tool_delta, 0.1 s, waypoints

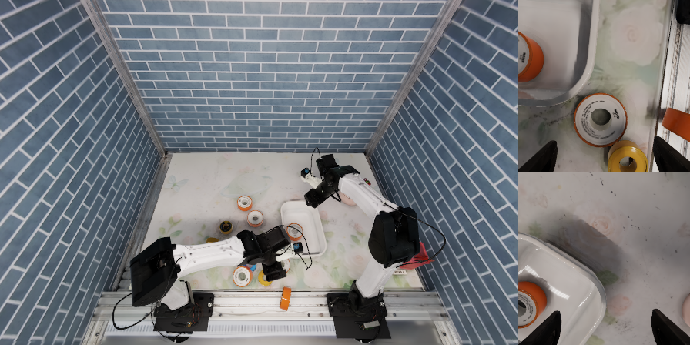R 248 787 499, -14 96 24, 78 -5 63, 80. L 81 819 243, 45 89 8, 17 0 -99, 89. Camera 901, 1 78 63, 100 -1 0

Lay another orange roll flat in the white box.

R520521506497512514499 L504495500506507491504
